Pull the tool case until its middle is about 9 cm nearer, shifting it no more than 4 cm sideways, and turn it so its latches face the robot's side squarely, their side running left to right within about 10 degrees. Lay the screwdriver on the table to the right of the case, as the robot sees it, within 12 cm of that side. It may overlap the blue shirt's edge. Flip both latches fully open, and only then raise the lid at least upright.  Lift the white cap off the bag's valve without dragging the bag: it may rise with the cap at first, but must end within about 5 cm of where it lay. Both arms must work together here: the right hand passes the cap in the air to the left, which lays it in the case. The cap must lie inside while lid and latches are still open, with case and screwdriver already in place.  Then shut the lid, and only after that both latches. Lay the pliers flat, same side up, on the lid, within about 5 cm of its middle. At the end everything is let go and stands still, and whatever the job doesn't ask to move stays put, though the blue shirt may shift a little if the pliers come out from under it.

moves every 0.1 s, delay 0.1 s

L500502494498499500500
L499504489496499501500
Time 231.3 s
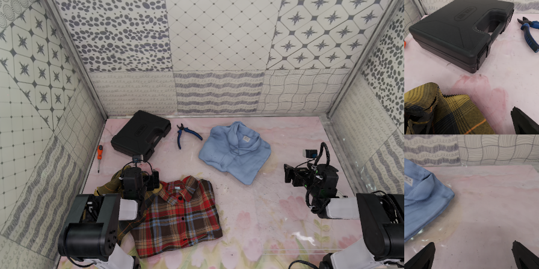C550 R594702375491543590599508506094 L438710376488549586599506510094

L503503478493500500500
L506500470492501500500
L509493467489503497475
L509492467484504495475
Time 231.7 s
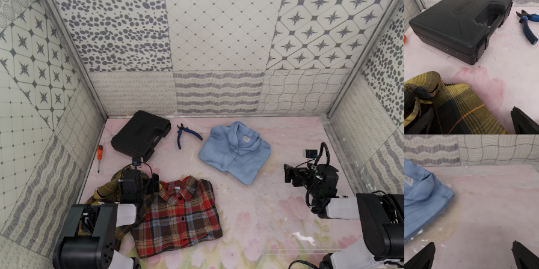C550 R594702375491543590599508506094 L439709371489553584599507509088

L506481479482504493478
L503470491481505491490
L497462506489503493495
L492463511496501496500
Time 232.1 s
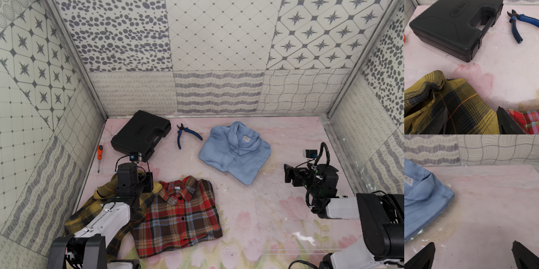C550 R594702375491543590599508506094 L440698369495560579600502505060

L497483503497501498500
L499494499497501499500
L501498498
L500496500
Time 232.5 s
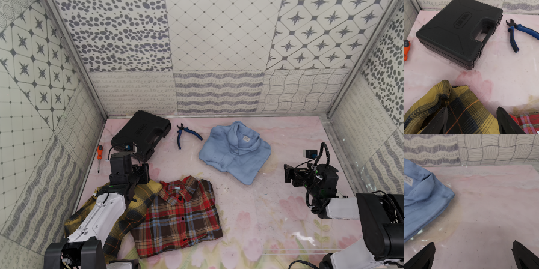C550 R594702375491543590599508506094 L439692370496563578600500505060

L500494502
L500493503
L499493503
L499496501
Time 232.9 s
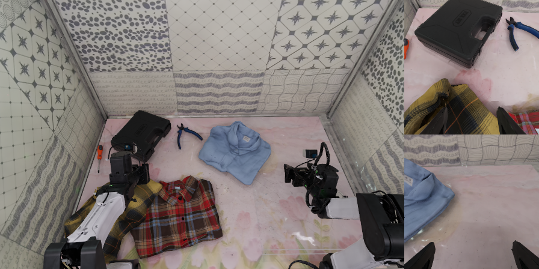C550 R594702375491543590599508506094 L439692370497564577600500504060

L499498500
hold
hold
L496502501497500499495
L492506502494501499495
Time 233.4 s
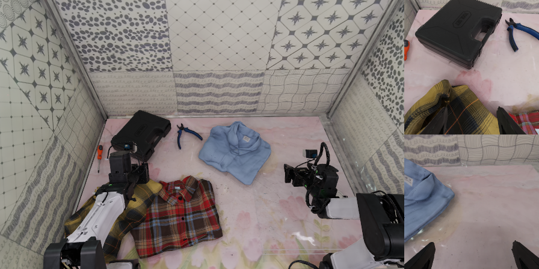C550 R594702375491543590599508506094 L439691370497564577600500504059

L479509508491500500493
L471515512487499501495
L472516511487499502500
L472515510488499503495
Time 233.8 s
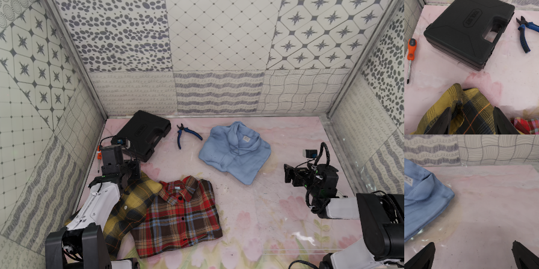C550 R594702375491543590599508506094 L430691374495569573600501507051

L470514509488499503495
L464515511486498504500
L473514508489499503500
L475514507488499503495
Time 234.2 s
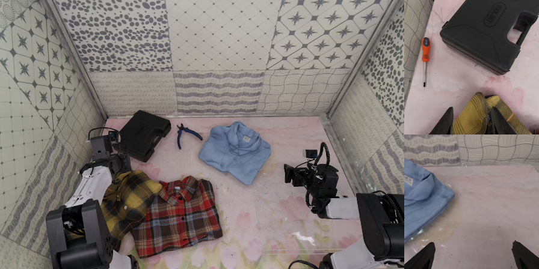C550 R594702375491543590599508506094 L419693380490575566599505510046

L472516507487499503495
L463515512486497504500
L472515506488498504500
L474517505488498504500
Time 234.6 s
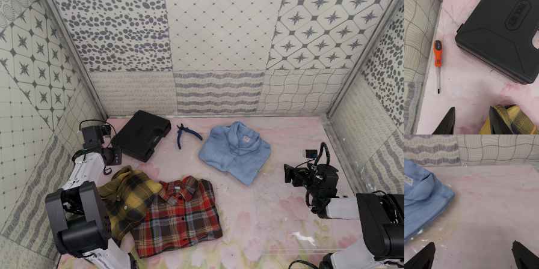C550 R594702375491543590599508506094 L409694385486579559599509512042

L473518507488498503500
L465517514487497504500
L462522515488497504492
L466526513488497504492
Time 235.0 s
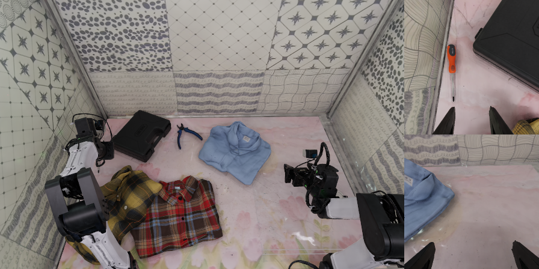C550 R594702375491543590599508506094 L399695391482583553598513513040

L472529510489498503500
L478530507489498502500
L483528505491499502500
L487525503492499501500
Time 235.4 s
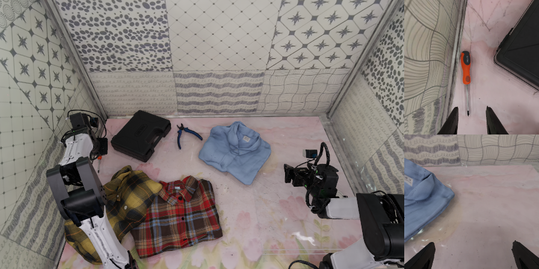C550 R594702375491543590599508506094 L390700397478585548598517514034

L490523501493499501500
L491521501494498501500
L493519499494498501500
L494518500495499500500
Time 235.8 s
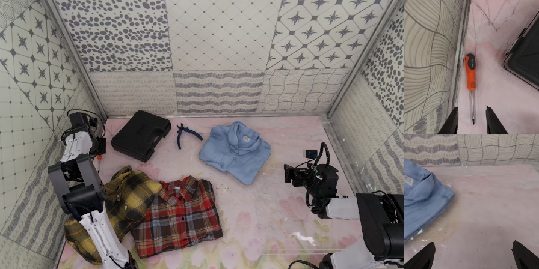C550 R594702375491543590599508506094 L387703399477586545597519513034

L495518500496499500500
L495518502496499500500
L495519503497499500500
L496517502497499500500
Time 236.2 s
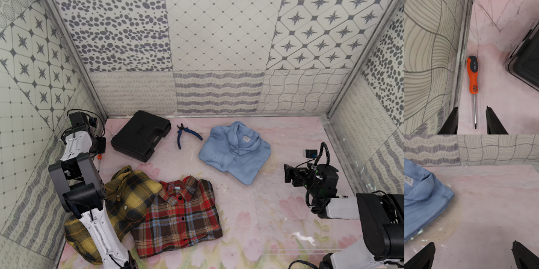C550 R594702375491543590599508506094 L385704401477586545597519513034

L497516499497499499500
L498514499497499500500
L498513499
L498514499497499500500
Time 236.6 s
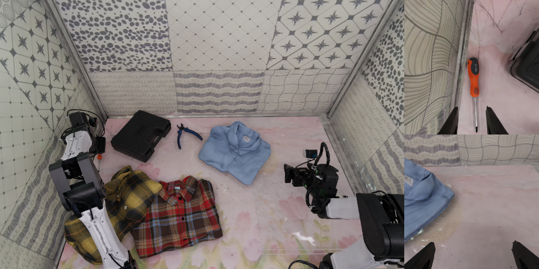C550 R594702375491543590599508506094 L385705401477586545597519513034

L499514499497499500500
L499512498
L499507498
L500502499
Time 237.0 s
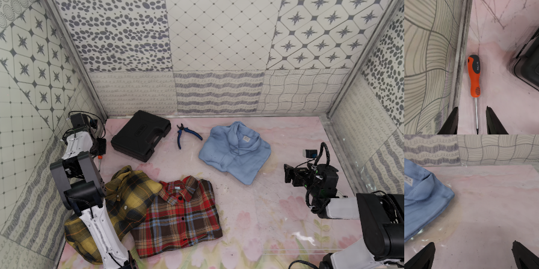C550 R594702375491543590599508506094 L385708401477587543597519513034

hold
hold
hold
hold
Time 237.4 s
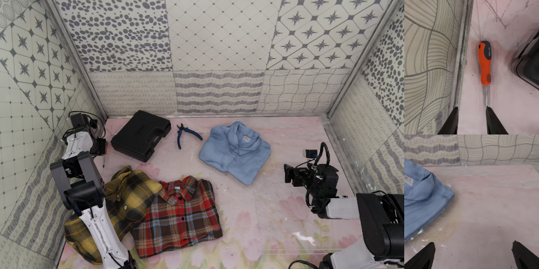C550 R594702375491543590599508506094 L384708401476587542597520514034

L503503509504501498500
L504504519509502496500
L506513526512501493500
L509520528513500491500
L509519522510500492500
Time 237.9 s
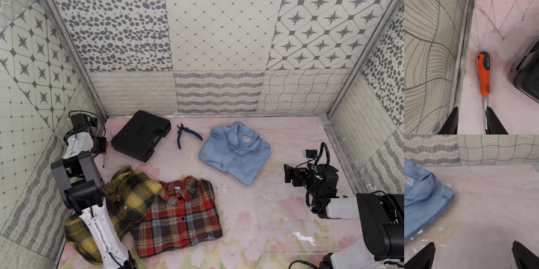C550 R594702375491543590599508506094 L384709406477584549597518514034

L507519516506499493500
L505516512504499495500
L503513510503499496500
L502511509502499497500
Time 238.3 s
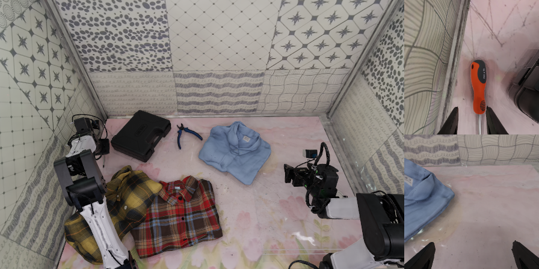C550 R594702375491543590599508506094 L385716409481583552598512517034

L501508509502500498500
L501506509
L500504509
L500501508
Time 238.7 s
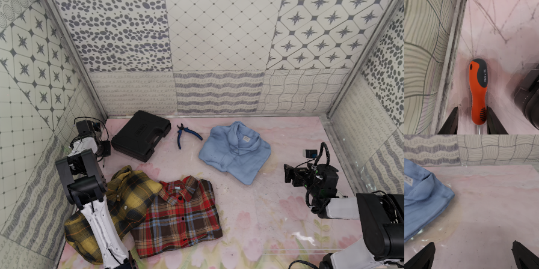C550 R594702375491543590599508506094 L385721410481584551598512517034

L501501508502500498500
L502503507
L502503507501500498500
L503502505
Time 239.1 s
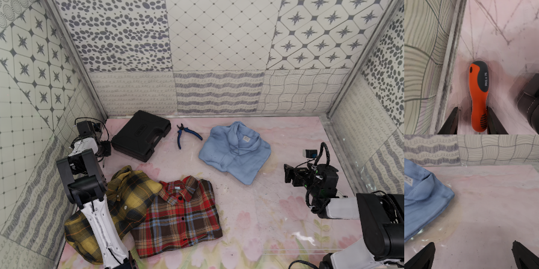C550 R594702375491543590599508506094 L384722411481584551598512517034

L503500505
L503500504
L502500503
L502500503
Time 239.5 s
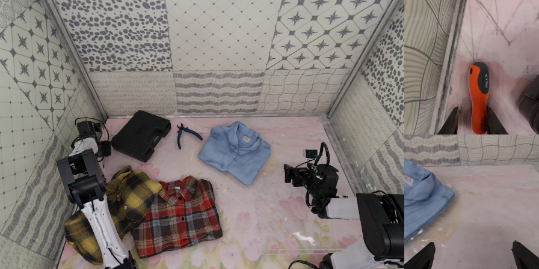C550 R594702375491543590599508506094 L384722411481584551598511517034

L503500502
L503500502
L502500501
L502500500
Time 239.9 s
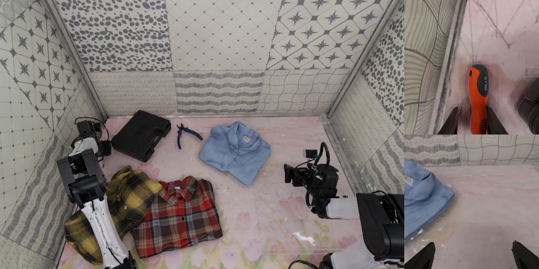C550 R594702375491543590599508506094 L384722412482584552598510518034

hold
hold
hold
L501500500500500500466
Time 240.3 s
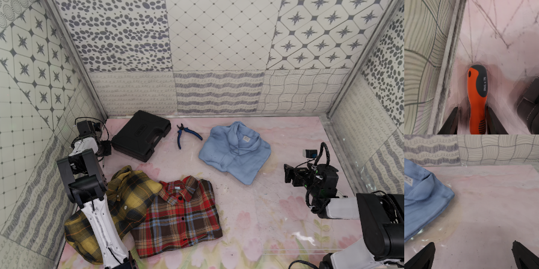C550 R594702375491543590599508506094 L384722412482584552598510518034

L501500500500500500466
L500500500500500500483
L501500500500500500483
L501500500500500500483
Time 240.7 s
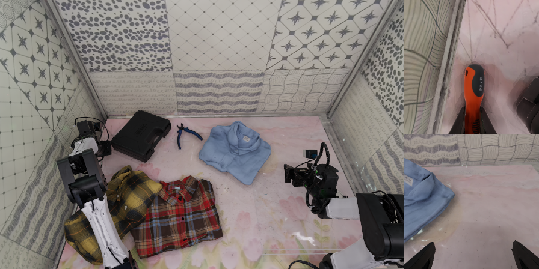C550 R594702375491543590599508506094 L385722412482584552598510518018

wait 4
L501499497498500500490
L502498493497500499490
L503490489497500499490
L504481485496500498490
L504468479496500498490
L504454477497500499490
L504443479500500501490
L505437481502499504490
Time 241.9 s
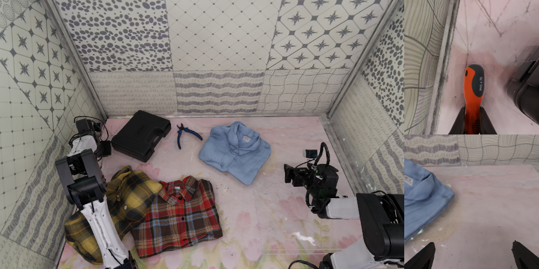C550 R594702375491543590599508506094 L387718407485587547598508517018

L515443484504499505490
L525452486505499505490
L536466489504499504490
L540474493504500503490
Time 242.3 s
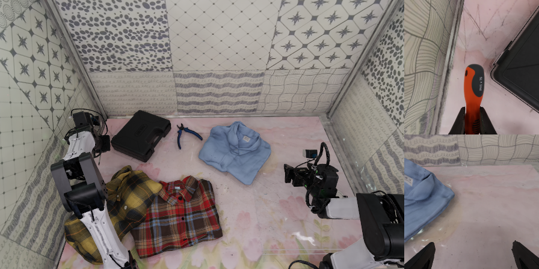C550 R594702375491543590599508506094 L393703403483585550598510517018

L535478495505499503490
L532480496505499504490
L531480497506499504490
L533480498506499504490
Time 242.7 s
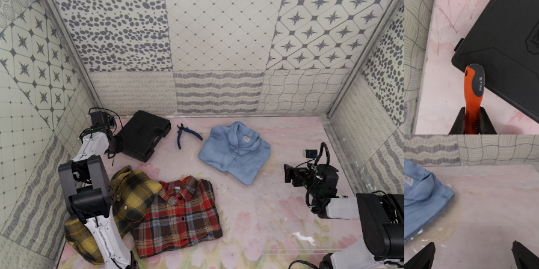C550 R594702375491543590599508506094 L409702400485586549599510512018

L521481500506498503490
L521482500506498503490
L523483499506499503490
L530484496505500503490
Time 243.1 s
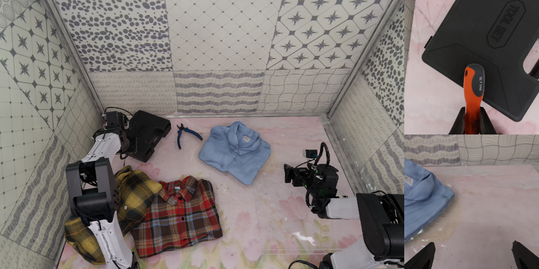C550 R594702375491543590599508506094 L421702399486586550599510510018

L523483499505500503490
L524483501506499502490
L525484500506499502490
L530486498506499503490
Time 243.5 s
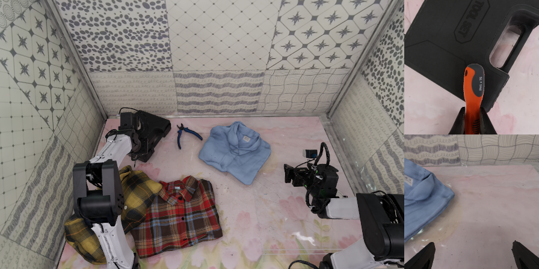C550 R594702375491543590599508506094 L432702398488586550599510506018

L536487500507499503490
L537489502507499502490
L530490503507497502490
L527494504507496501490
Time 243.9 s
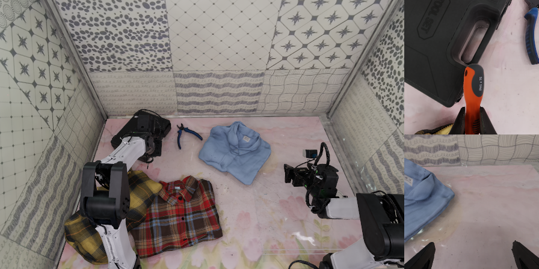C550 R594702375491543590599508506094 L447703397490585551599511502018

L528500505507495501490
L524504505506495501490
L523512505505496501490
L518518505504495501490
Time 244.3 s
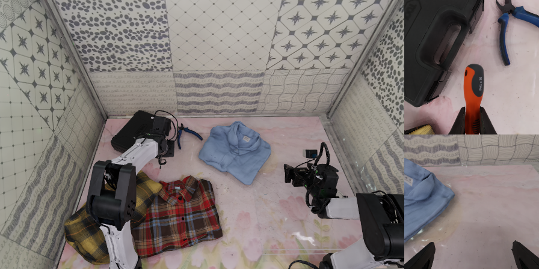C550 R594702375491543590599508506094 L459703398491583555600510501018

L512519504503495501490
L507518504503496501490
L502514504503496501490
L500512504503497501490
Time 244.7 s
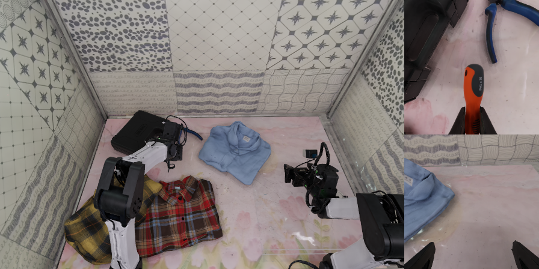C550 R594702375491543590599508506094 L465710397491583554600509502018

L499511504503497501490
L498509503503498502490
L497508502502498502490
L496507500501498502490
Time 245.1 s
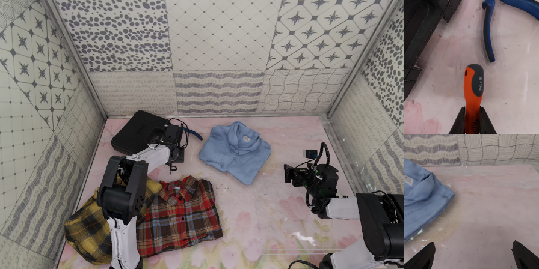C550 R594702375491543590599508506094 L467714397492583555600508503018

L495507499500498502490
L495508498499498502490
L495508498499498502490
L496506498500498502490
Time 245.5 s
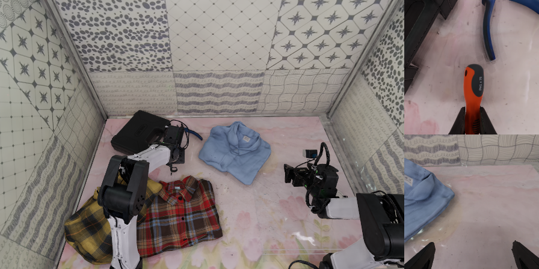C550 R594702375491543590599508506094 L467715397492584554600508503018

L496504499
L495503499
L495502500501498502490
L494502501501498502490
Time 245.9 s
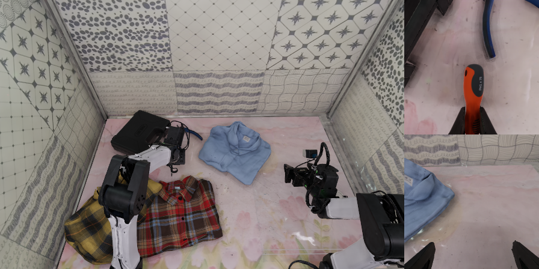C550 R594702375491543590599508506094 L467716396492584553600508503018

L494501501501498502490
L495501501
L495501501
L496500501
L497500500
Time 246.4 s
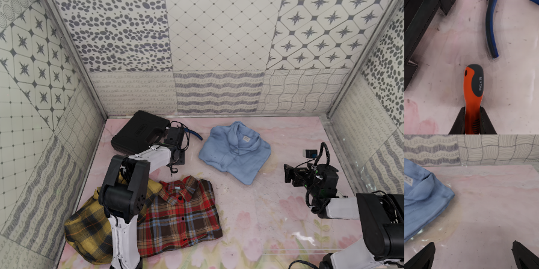C550 R594702375491543590599508506094 L466716396490584554599510504018

L499500500
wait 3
L501501503501500500490
L502502505503500499490
L501505505
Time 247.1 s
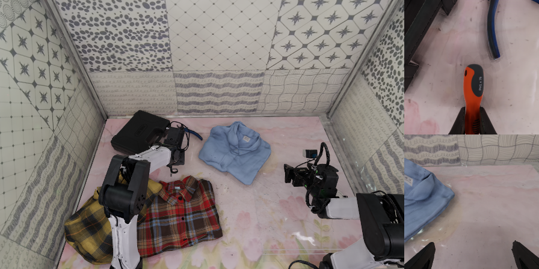C550 R594702375491543590599508506094 L466717397489584554599510504017

L501508503
L501509502
L501506502
L500505501500500500490
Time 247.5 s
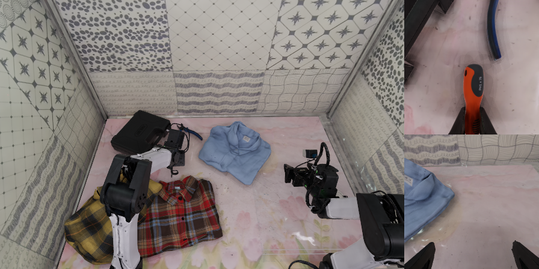C550 R594702375491543590599508506094 L466719397489583555599510505017

L500504499499500500490
L500506497498501501490
L500505497
L500504497
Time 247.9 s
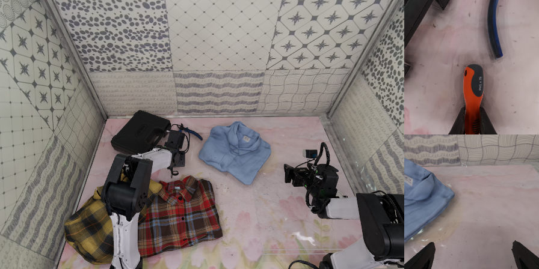C550 R594702375491543590599508506094 L466721397489583555599510505017

L500502498
L500502499
L499501499
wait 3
L500501499499500500515
L500501499499500500515
L500501499499500500513
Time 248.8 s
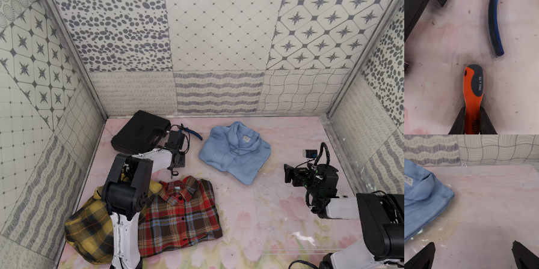C550 R594702375491543590599508506094 L466721397489583554599510504025

hold
hold
hold
hold
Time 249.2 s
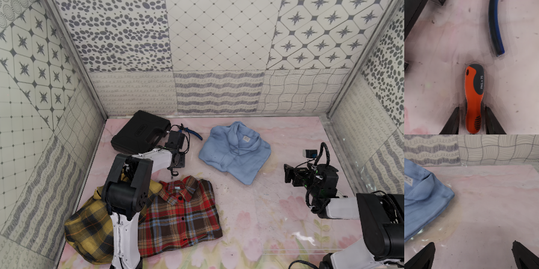C550 R594702375491543590599508506094 L466722396489584554599510504031

hold
L501499501
L501498501
L501498501
L501498501
L501498502
L500498502
L500498502
hold
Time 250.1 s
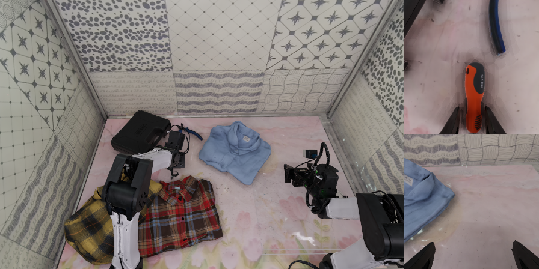C550 R594702375491543590599508506094 L466722396489584553599510504031

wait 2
L500495494498500500500
L499491488495501501500
L498476487494502501500
L498460490495504500500
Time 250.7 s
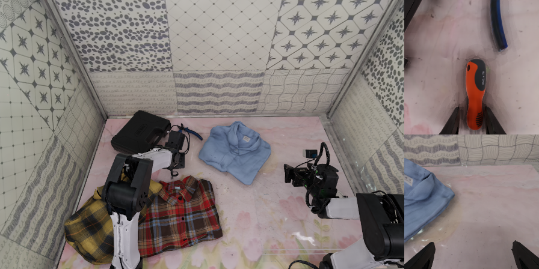C550 R594702375491543590599508506094 L466722394488586550599512504031

L494454503496508501500
L491456514496513502500
L483471521493517505500
L477487522489521508500
